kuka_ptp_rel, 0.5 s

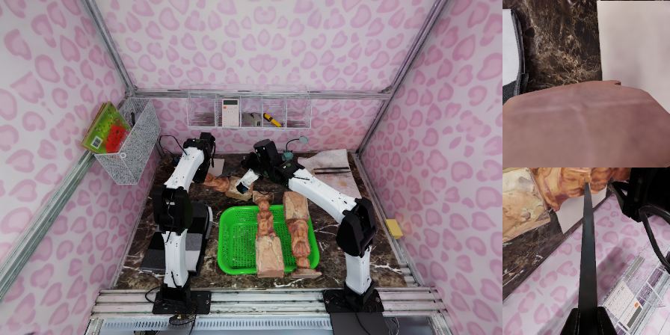R joints 40 114 106 -25 -2 -116, 441 79 250, 62 57 -54, 8 65 76, 15. L joints -8 125 120 -75 -20 -89, 467 292 142, 21 31 -93, 97 -15 17, 53. Camera -119 52 889, 65 0 -76, -1 -100 -1

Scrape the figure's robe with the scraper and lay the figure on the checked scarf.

R: PTP_REL {A1 0.93, A2 -4.02, A3 -0.10, A4 0.05, A5 0.46, A6 -0.03}
R: GRIP(0.0)
L: GRIP(13.6)
